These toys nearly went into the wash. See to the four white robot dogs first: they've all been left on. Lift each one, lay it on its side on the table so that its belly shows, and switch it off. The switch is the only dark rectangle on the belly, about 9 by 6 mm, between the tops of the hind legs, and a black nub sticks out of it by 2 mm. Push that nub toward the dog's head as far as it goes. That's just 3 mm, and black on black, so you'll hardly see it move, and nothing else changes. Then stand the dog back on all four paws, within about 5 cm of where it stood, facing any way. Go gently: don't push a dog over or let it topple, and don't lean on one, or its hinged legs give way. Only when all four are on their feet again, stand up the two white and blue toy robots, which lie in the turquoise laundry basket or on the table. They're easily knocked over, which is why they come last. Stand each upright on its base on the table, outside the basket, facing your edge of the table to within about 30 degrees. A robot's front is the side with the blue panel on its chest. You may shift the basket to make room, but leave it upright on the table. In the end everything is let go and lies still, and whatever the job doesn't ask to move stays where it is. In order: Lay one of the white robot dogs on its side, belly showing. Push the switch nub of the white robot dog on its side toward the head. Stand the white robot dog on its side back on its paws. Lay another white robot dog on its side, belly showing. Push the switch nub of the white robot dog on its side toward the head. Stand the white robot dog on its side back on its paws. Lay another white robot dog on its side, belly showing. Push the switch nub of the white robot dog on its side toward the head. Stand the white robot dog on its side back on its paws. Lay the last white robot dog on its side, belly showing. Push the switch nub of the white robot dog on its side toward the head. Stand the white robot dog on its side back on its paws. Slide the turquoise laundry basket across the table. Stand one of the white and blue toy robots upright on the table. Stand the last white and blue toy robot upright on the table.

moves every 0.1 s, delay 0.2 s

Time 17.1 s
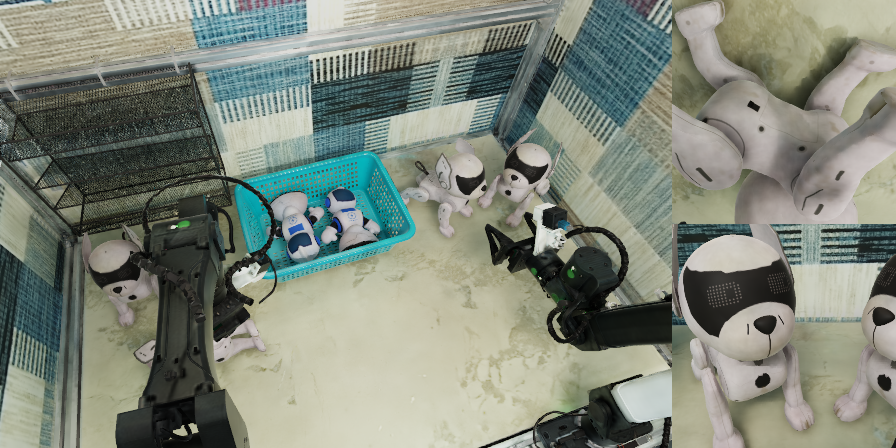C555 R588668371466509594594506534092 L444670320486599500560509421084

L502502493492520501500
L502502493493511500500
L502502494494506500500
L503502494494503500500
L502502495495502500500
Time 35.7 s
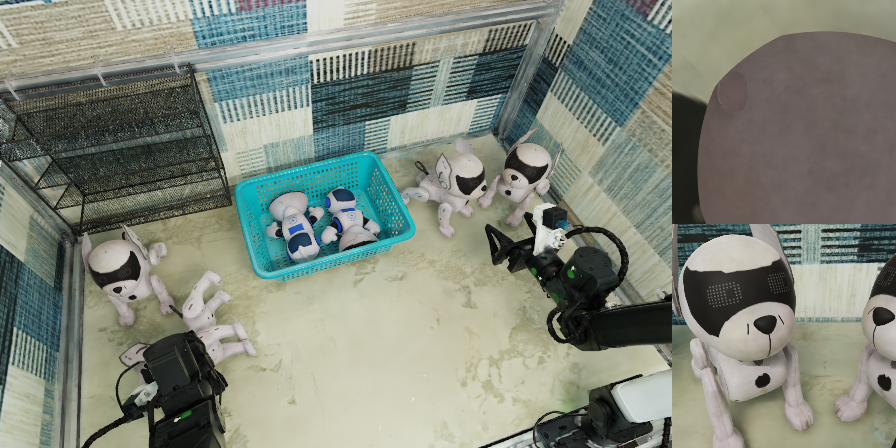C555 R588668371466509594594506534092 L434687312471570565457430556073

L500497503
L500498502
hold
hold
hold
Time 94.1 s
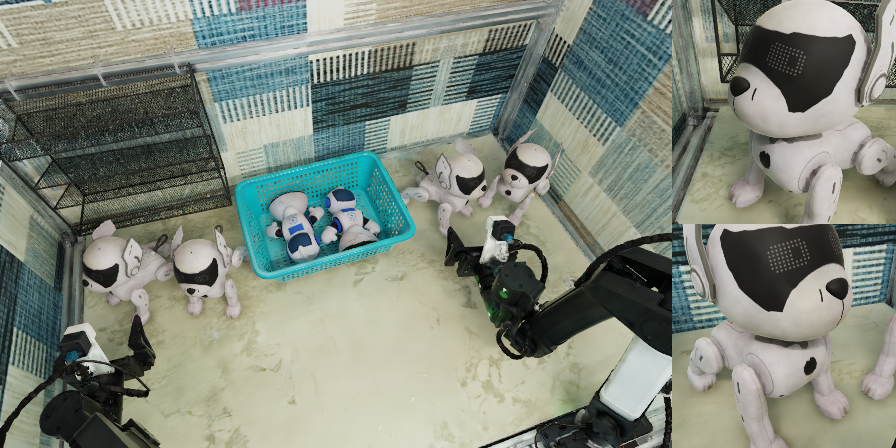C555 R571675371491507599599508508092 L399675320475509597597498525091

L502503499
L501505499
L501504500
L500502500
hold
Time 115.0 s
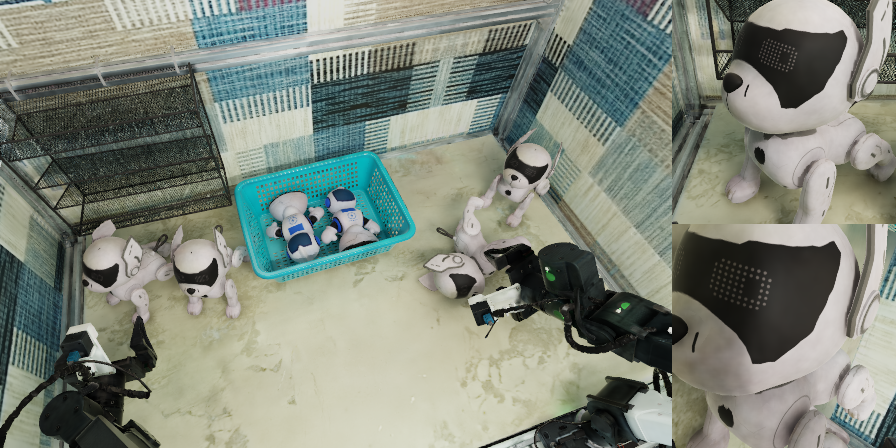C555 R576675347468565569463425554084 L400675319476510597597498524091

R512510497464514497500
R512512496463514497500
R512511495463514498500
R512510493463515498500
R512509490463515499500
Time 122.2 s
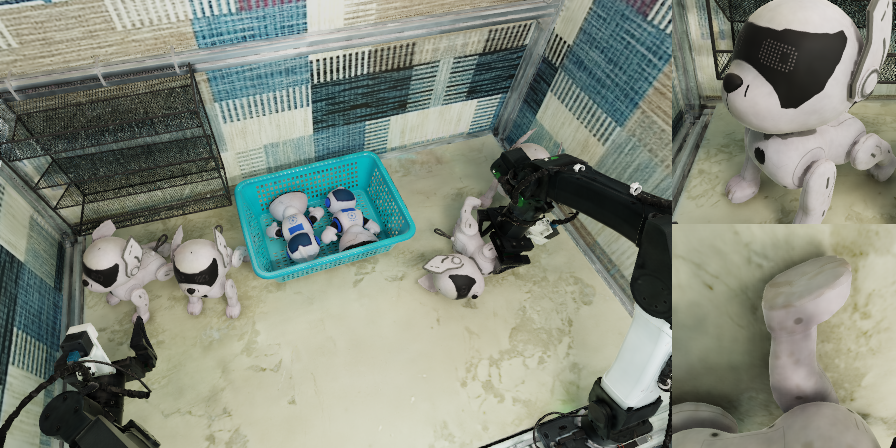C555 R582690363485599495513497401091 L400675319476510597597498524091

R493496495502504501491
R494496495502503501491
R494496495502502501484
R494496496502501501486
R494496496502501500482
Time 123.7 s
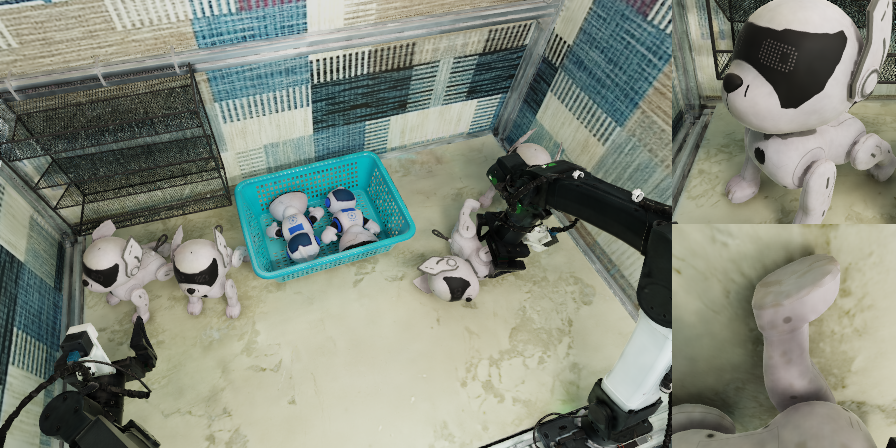C555 R580690360485599497507498400087 L400675319476510597597498524091

R500498502
R500498502
R499498502
R499498501
R499499501
R500499501
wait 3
R499499501501499500514
R500499501500499500505
R506496503500495500500
R513495504499491498500
R512488499497492497500
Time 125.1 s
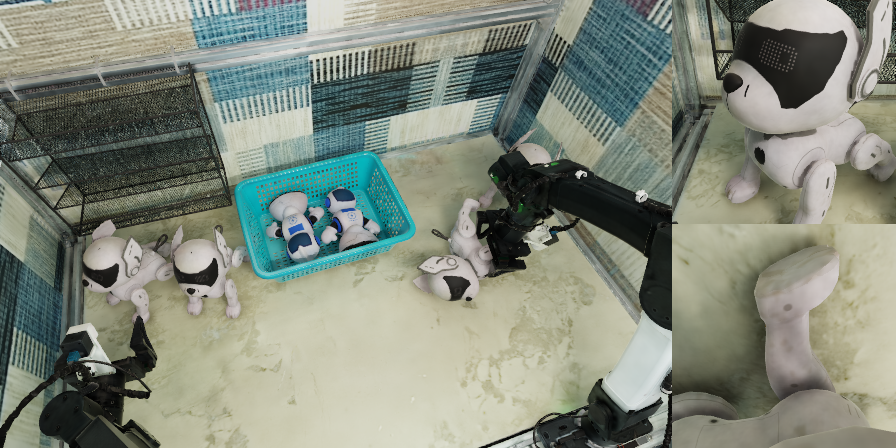C555 R579688361483599499508500400091 L400675319476510597597498524091

R509481495495495496500
R503473493495497496500
R500468491494498496500
R500469491494498496500
R499473490494498496500
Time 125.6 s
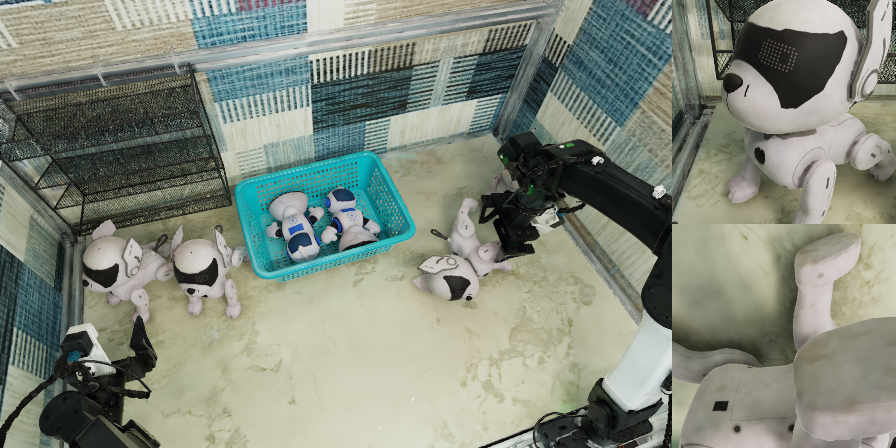C555 R580677365481598501514504401091 L400675319476510597597498524091

R500490488493499495500
R502505487491499495500
R504514488491500495500
R504515491492500495500
R503515494493500495500
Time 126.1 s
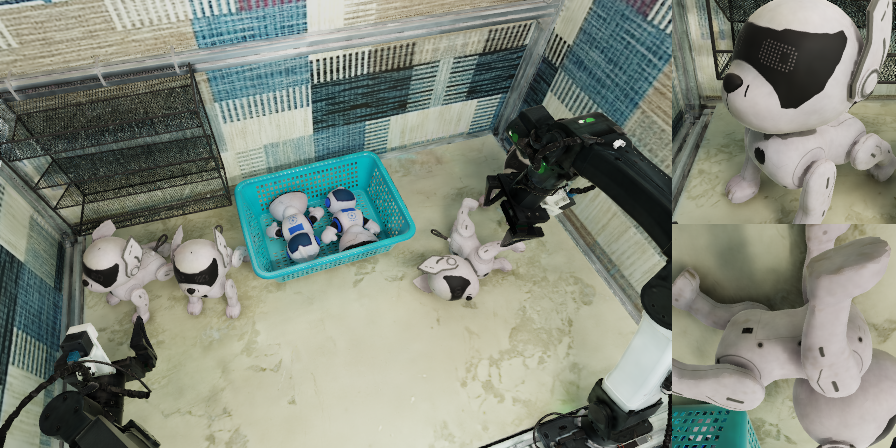C555 R578664364481598503515506401091 L400675319476510597597498524091

R503515495494500496500
R502514496495500496500
R502513498496500497500
R502510498497500497500
R502506499
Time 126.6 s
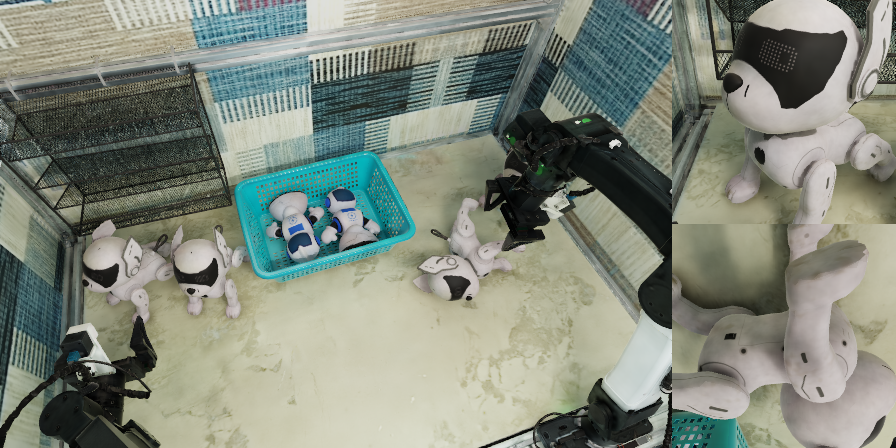C555 R579666363482598499516502401091 L400675319476510597597498524091

R502504499
R501502499
R501502499
hold
hold
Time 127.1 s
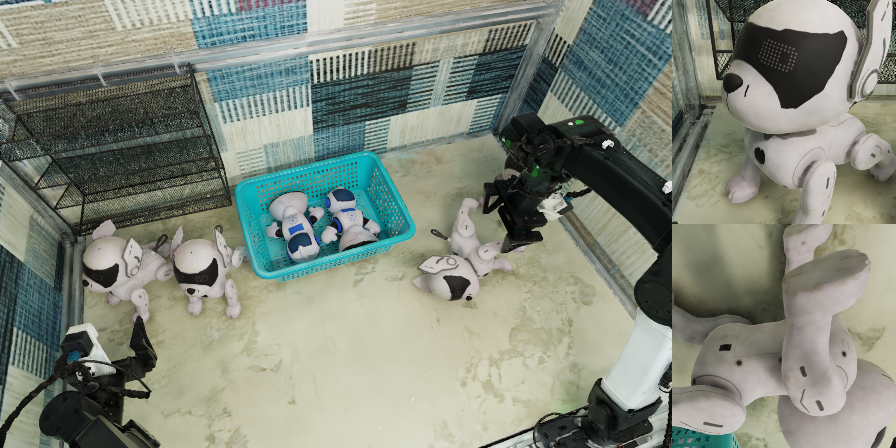C555 R579668363484599497516500401091 L400675319476510597597498524091

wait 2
R500499500504477501500
R500499500508454501500
R500499500511434501500
R500499500513424501500
R500499500514419501500
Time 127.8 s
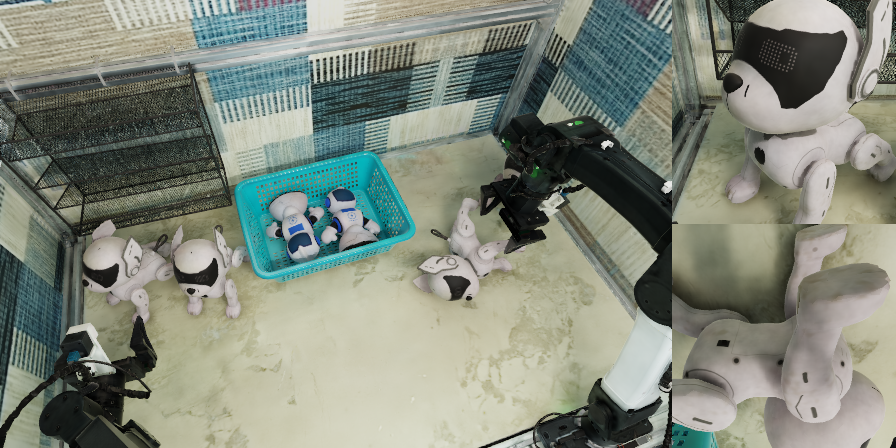C555 R579668363485599497537503407091 L400675319476510597597498524091

R500499500514416501500
R500499500514414501500
R500499500514414501500
R500499500514413501500
R499499501514413502500
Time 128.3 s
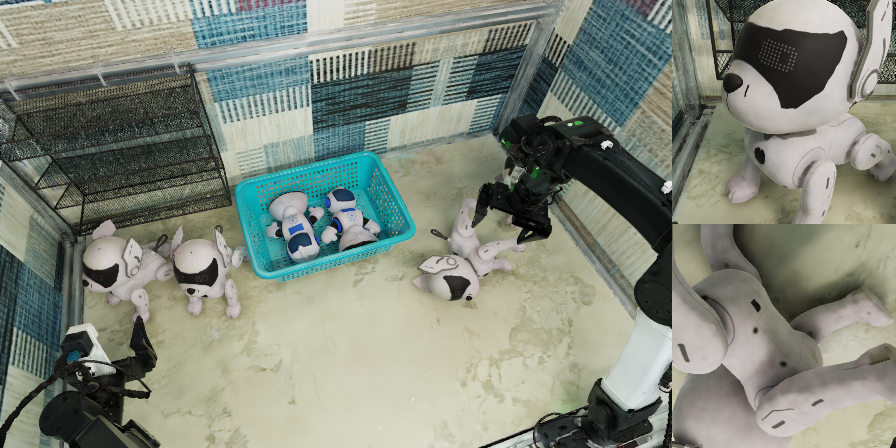C555 R580668363486599497596513476091 L400675319476510597597498524091

R499498501514413502500
R498498501514413502500
R498498501514413502500
R498498501514413503500
R497498501514413503500
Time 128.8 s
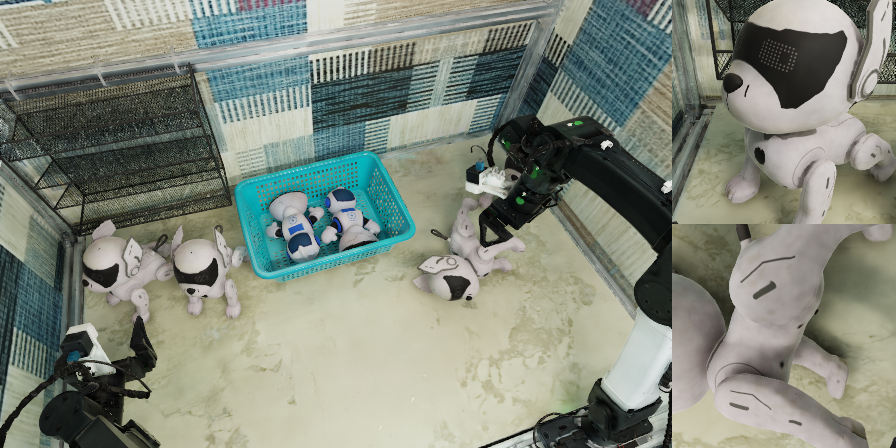C555 R580669364487599498570511571091 L400675319476510597597498524091

R497498501514413503500
R495498495519434501500
R493498490523455501500
R492494485528473502500
R489482491534482504500
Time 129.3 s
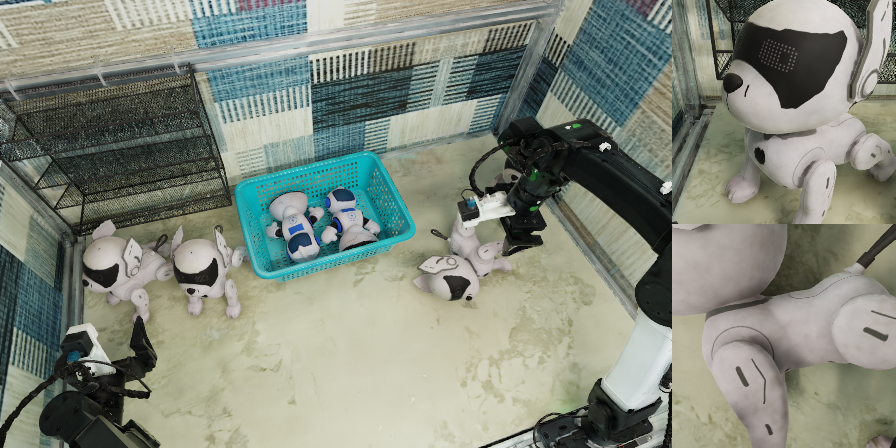C555 R579671363487599498484500599091 L400675319476510597597498524091

R489479497537487506500
R490483498537490506500
R492489495534492506500
R492489495531493506500
R491486502526494506500
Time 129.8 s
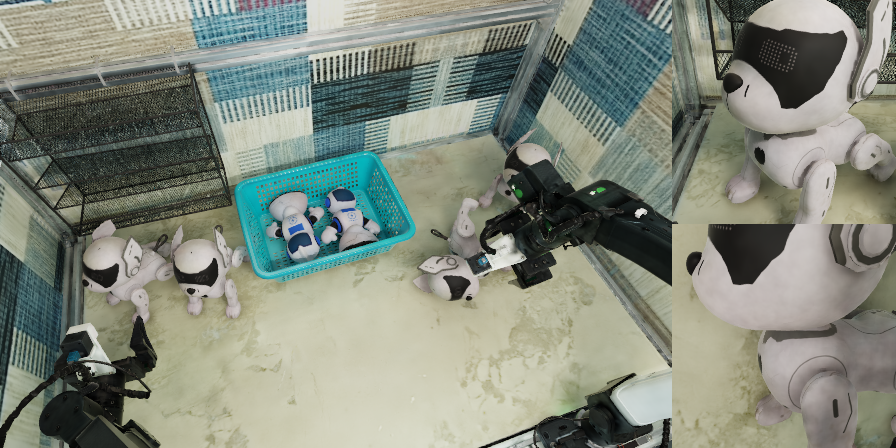C555 R578672350484596525463471588091 L400675319476510597597498524091

R491485505523495506500
R492486506520496506500
R493488502518496505500
R494486502517496505500
R493485504516497505500
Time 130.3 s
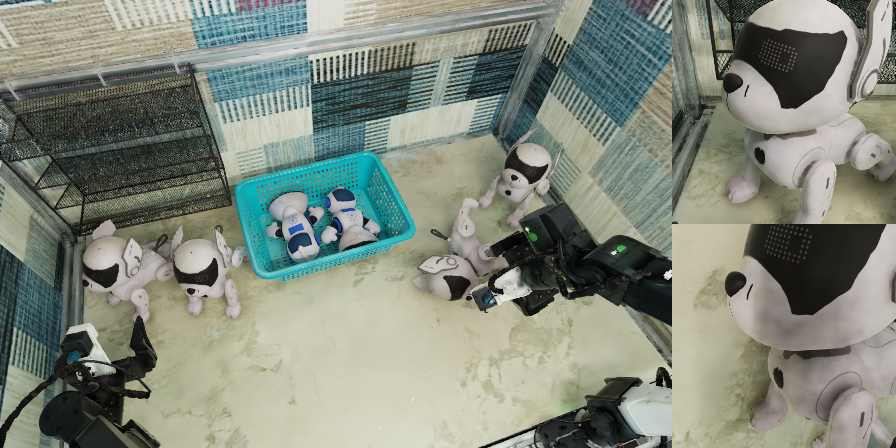C555 R578674343480588544457452577091 L400675319476510597597498524091

R494485505516497506500
R493485504516497506500
R494485503517496506500
R493483505516496506500
R493483509513498506500
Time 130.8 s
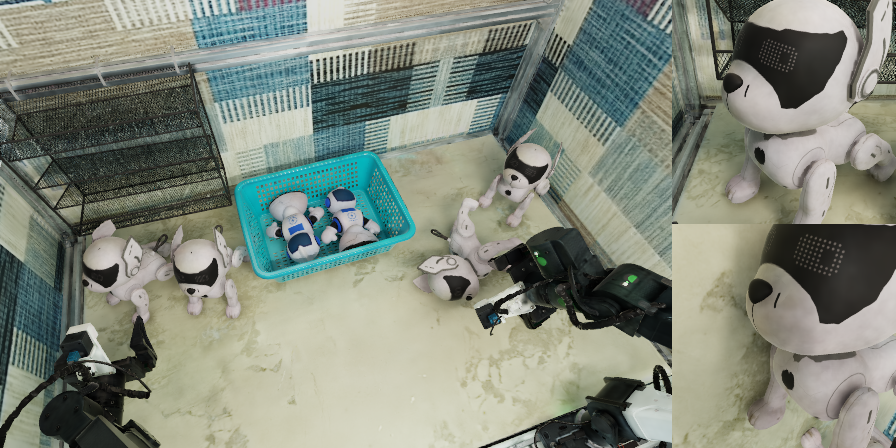C555 R578675340477582552455443569091 L400675319476510597597498524091

R492482511510499505500
R492483511508499505500
R492484510508499505500
R492484509507499505500
R493486508507499504500
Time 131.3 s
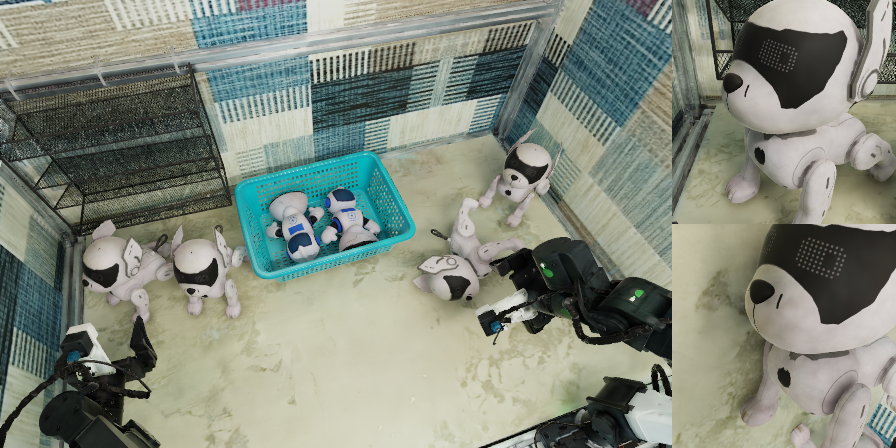C555 R578674339475578557454439564091 L400675319476510597597498524091

R495489506505499503500
R497492504503499502500
R499496502
R499497501
R500498500
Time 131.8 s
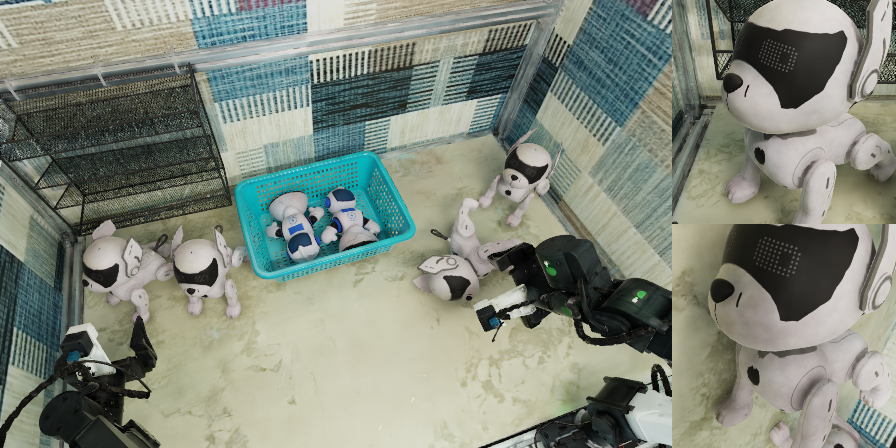C555 R576671341472574561455434560091 L400675319476510597597498524091

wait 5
R494507510
R489516519501500501500
R484524528502500502500
R483527531503499503500
R485531529502499502500
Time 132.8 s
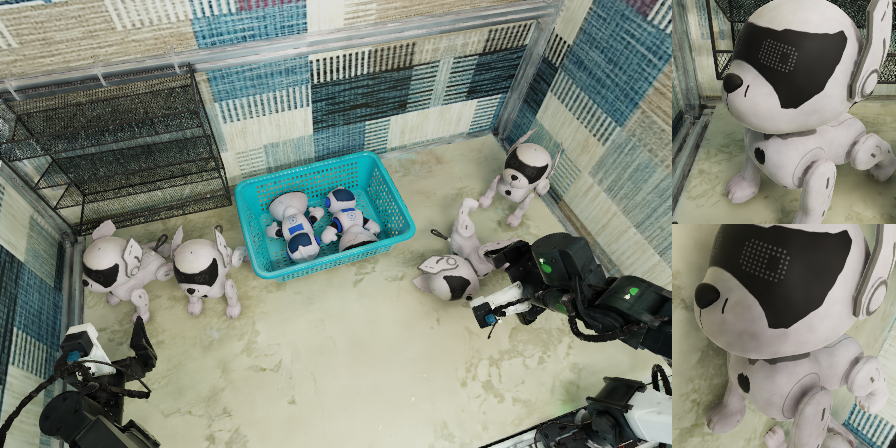C555 R575673344472574562455433560091 L400675319476510597597498524091

R486533527
R489531521500499501500
R492528515
R495521510
R497518507500500501500
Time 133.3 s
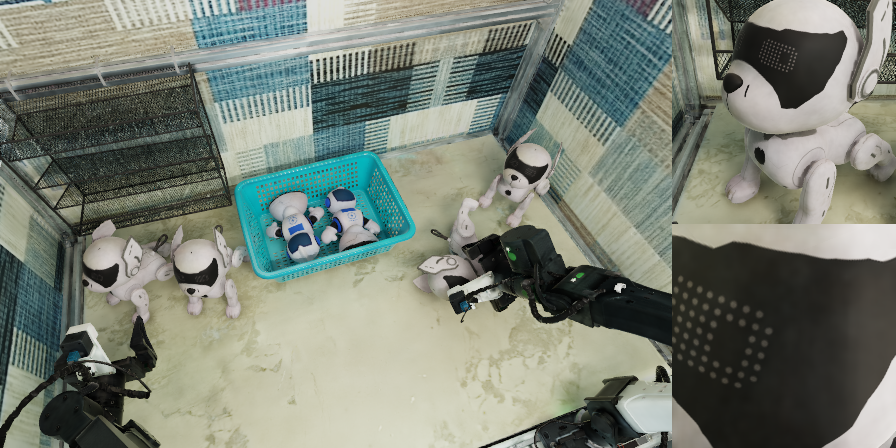C555 R570685355472574561455434560091 L400675319476510597597498524091

R500515503
R501513500
R502512498
R503512497
R503512498498500499495
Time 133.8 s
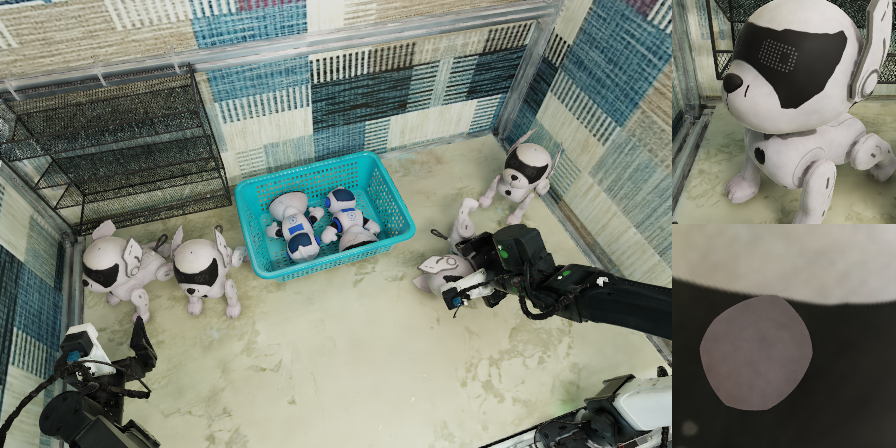C555 R568687358471573563456432559091 L400675319476510597597498524091

R502512497497500499495
R502511497497500499480
R502508497498500499483
R501504499499500500460
R500502500500500500460
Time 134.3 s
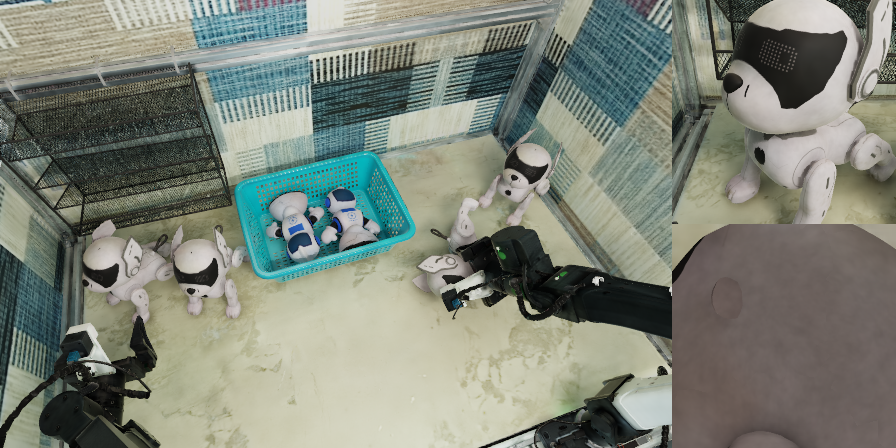C555 R568690357472574562455433560075 L400675319476510597597498524091

R501493499499500500460
R502485498499500499460
R502477498
R501471499500500500490
R500472502
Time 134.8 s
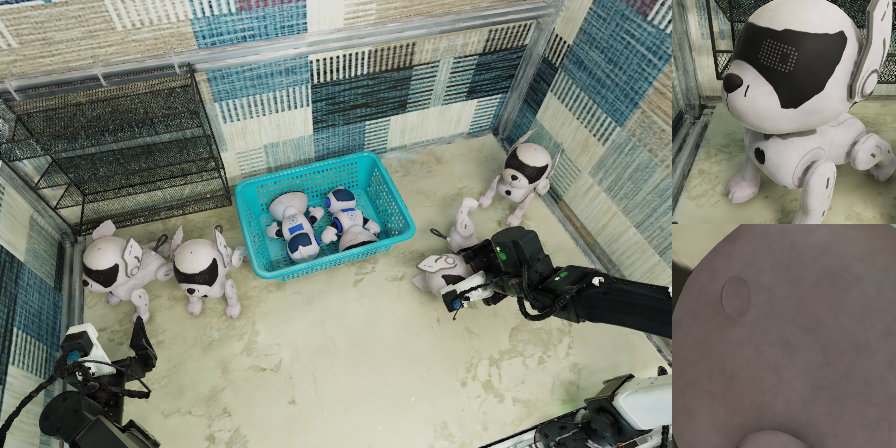C555 R569690357472574561455434560070 L400675319476510597597498524091

R497473505503501502490
R496474508505501503490
R495475508505501504490
R495475509506501504490
R495475509506501504490
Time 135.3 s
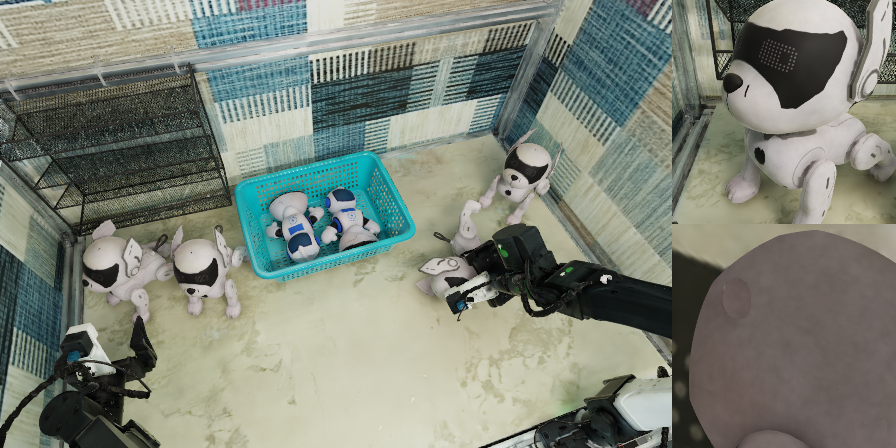C555 R570689355474578557453438563070 L400675319476510597597498524091

R494476509506501504490
R494480509506501504490
R496488507504501503490
R498496503
R499499502
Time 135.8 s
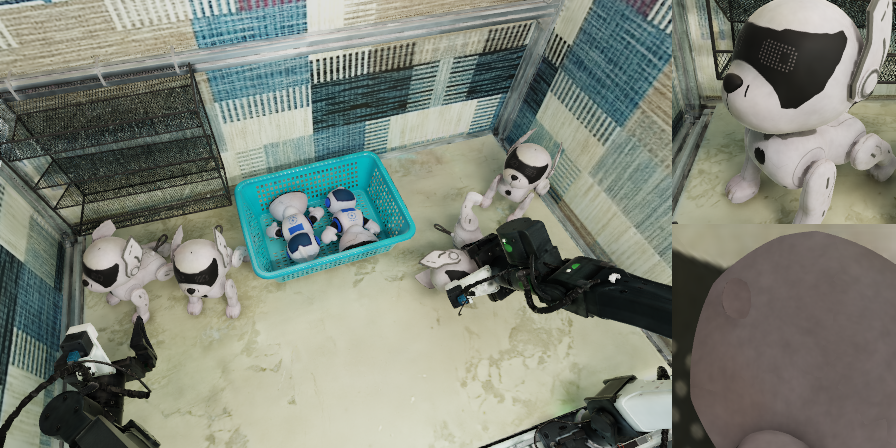C555 R569683356472575560454435561070 L400675319476510597597498524091

R499499502
R499499502
R498499502
R499499502
hold
hold
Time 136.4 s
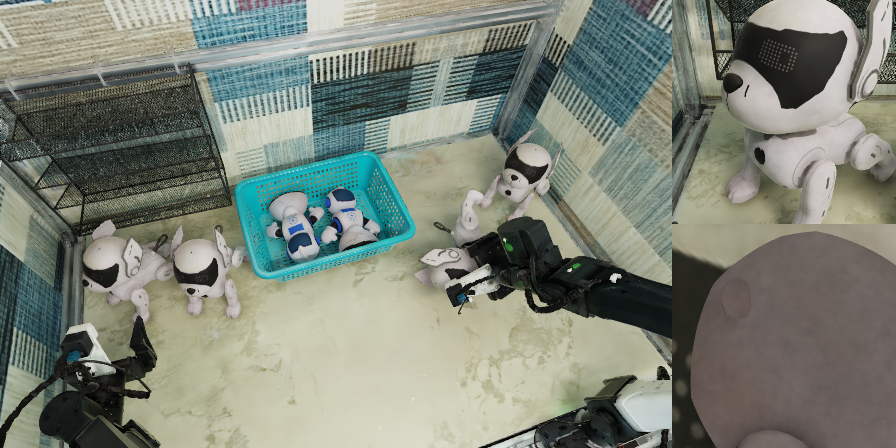C555 R569683357472574561455434560070 L400675319476510597597498524091

hold
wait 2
R501502499
R500495501498501507490
R500488504496502515490
R499480507495503523490
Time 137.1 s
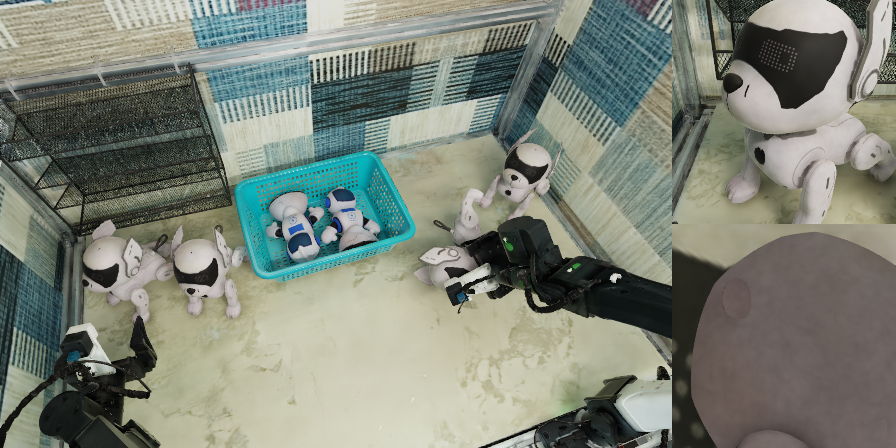C555 R568682357471574561456433560070 L400675319476510597597498524091

R495472508495503528490
R488468509496502530490
R484467511496501531490
R481466516496502532490
R480465521497503532490
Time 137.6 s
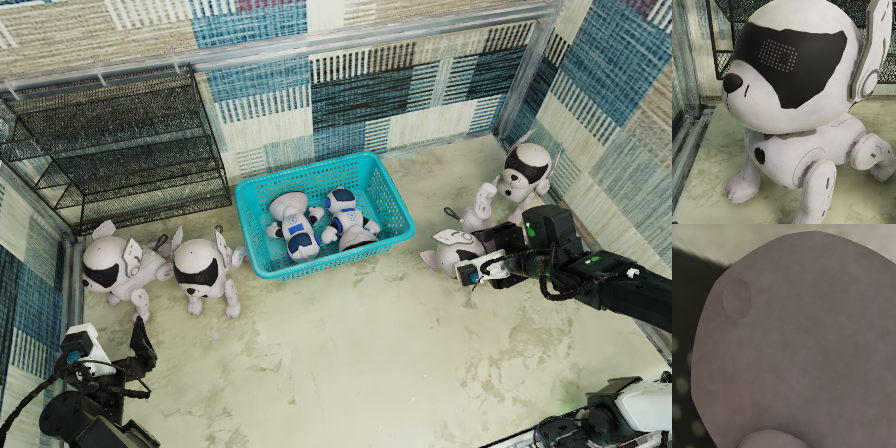C555 R571678361459569560479429567070 L400675319476510597597498524091

R478468527496504532490
R477473530495504532490
R477477532494504532490
R478477533495504532490
R479475533496504532490
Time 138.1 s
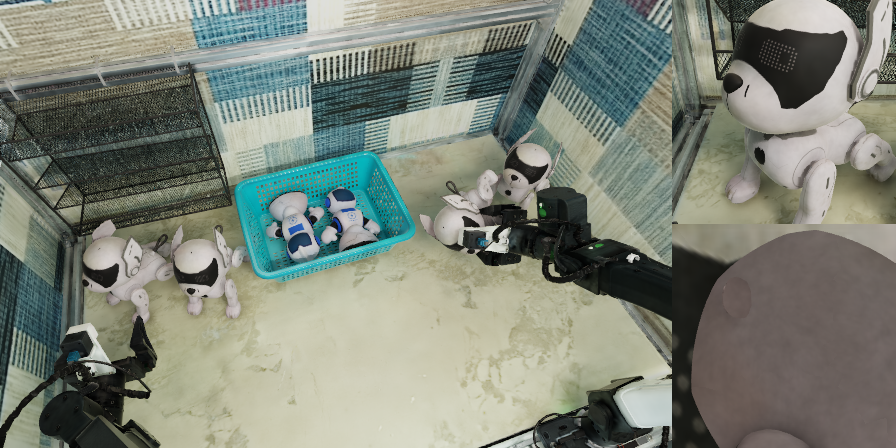C555 R568670370444556562511431572070 L400675319476510597597498524091

R480474533497504533490
R483474533497504533490
R485474533498504533490
R488475532498504533490
R489474531499504532490
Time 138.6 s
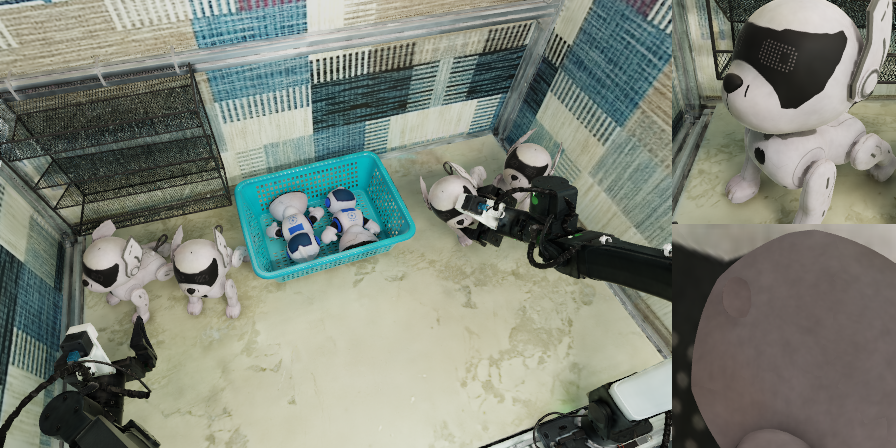C555 R564669382435541564541447575070 L400675319476510597597498524091

R490476528500504532490
R491477527501504532490
R492480523501504533490
R494482521501504532490
R495489516502503527490
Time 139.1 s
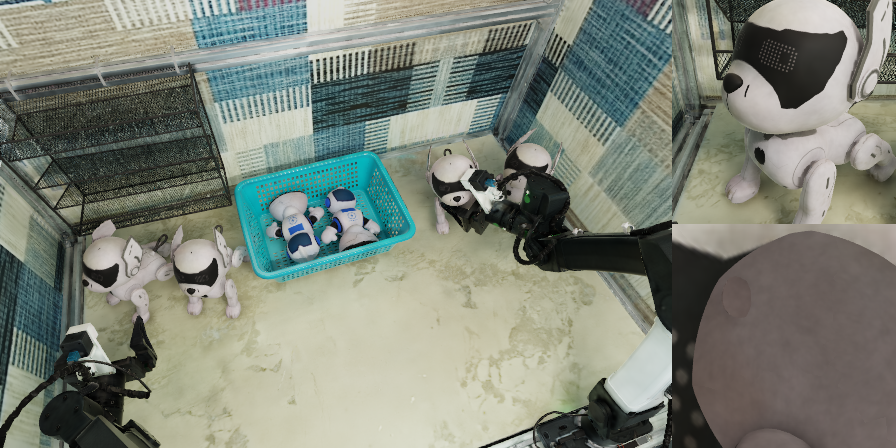C555 R562670393432523569564472572070 L400675319476510597597498524091

R497493512503502521490
R498492508504502515490
R498493506505501510490
R498493504506501506490
R498496503506500504490
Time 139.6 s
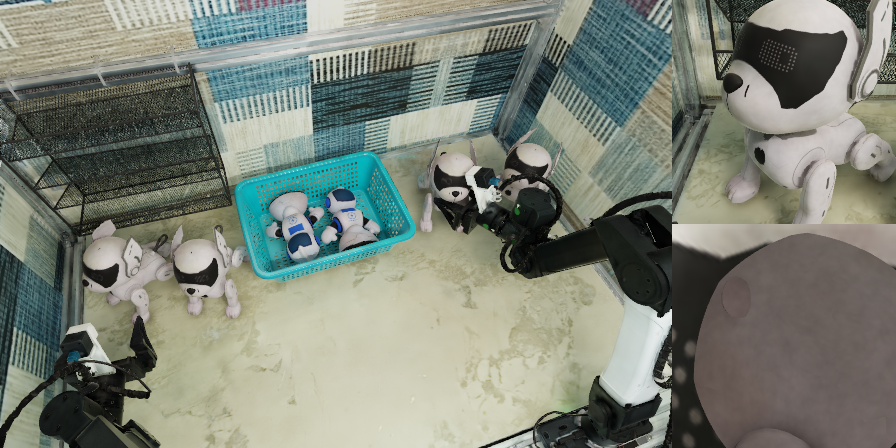C555 R561674397431510572572494570070 L400675319476510597597498524091

R498500503505500502490
R499501502505500502490
R499500502505500501490
R499499502505500501490
R498502501504500501490
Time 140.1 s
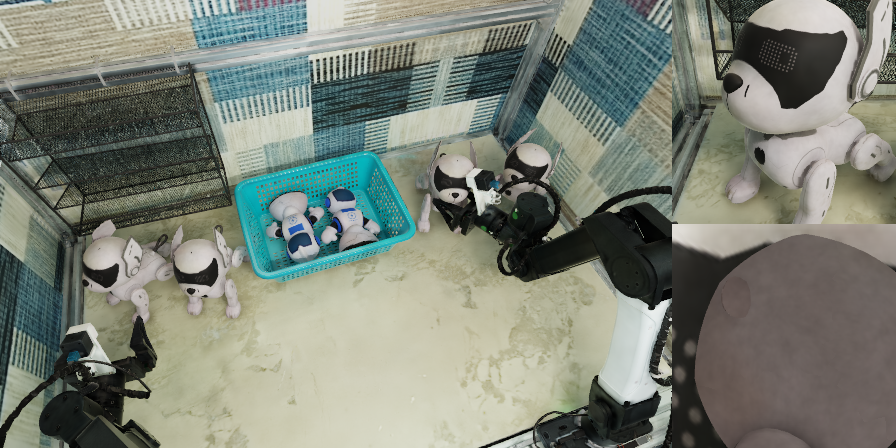C555 R561676398431507572572496569069 L400675319476510597597498524091

R499502501504500501490
R499501501503500500490
hold
hold
hold
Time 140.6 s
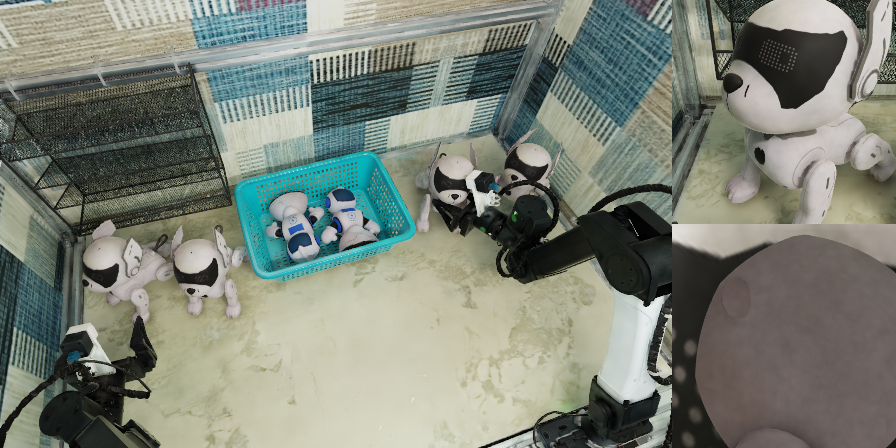C555 R561677398431505572572495569069 L400675319476510597597498524091

hold
hold
hold
hold
hold
hold
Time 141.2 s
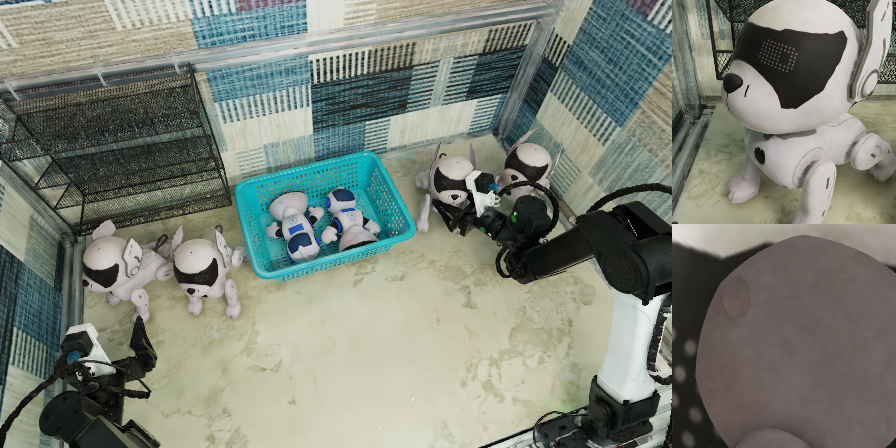C555 R561677398431505572572494569069 L400675319476510597597498524091

hold
R500500501501500500514
R500500500501500500508
R500499500501500500522
R501505498498500500512
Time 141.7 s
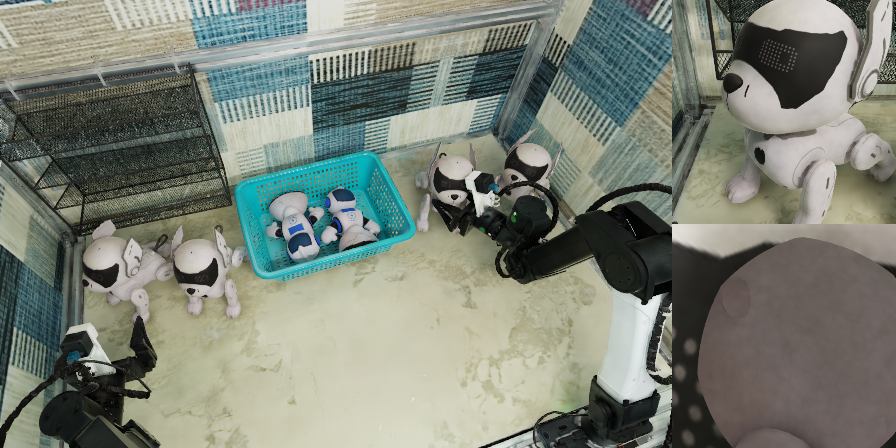C555 R561676398431504572572493569074 L400675319476510597597498524091

R506507493496500499508
R511513487492500498500
R520513475492499498500
R527510465493498498500
R523506471494498499500
